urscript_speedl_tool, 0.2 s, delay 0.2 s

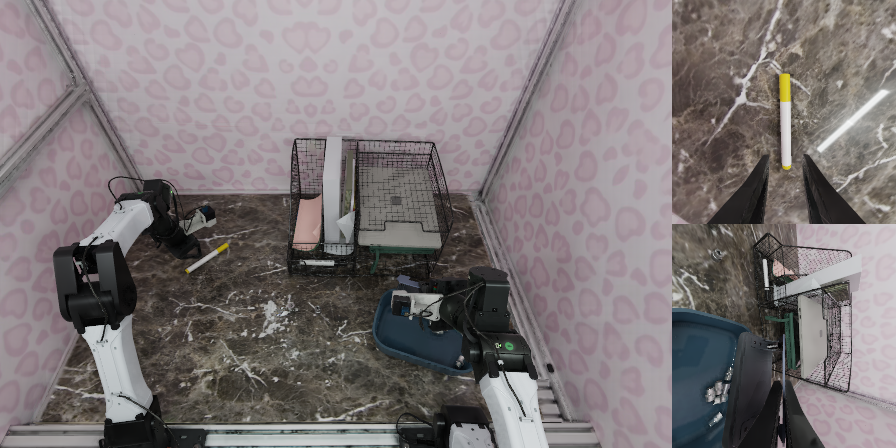R 193 665 389, -33 55 77, 9 -79 60, 2. L -388 812 586, 21 96 20, 71 -1 -71, 35. Camera 879, 1 76 65, 100 -1 0

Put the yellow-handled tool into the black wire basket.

speedl(in_tool([-0.079, -0.143, 0.103, 0.05, -0.11, 0.07]), a=5) # right
rq_move(255) # right
speedl(in_tool([0.020, -0.010, 0.055, 0.05, 0.02, -0.02]), a=5) # left
rq_move(151) # left
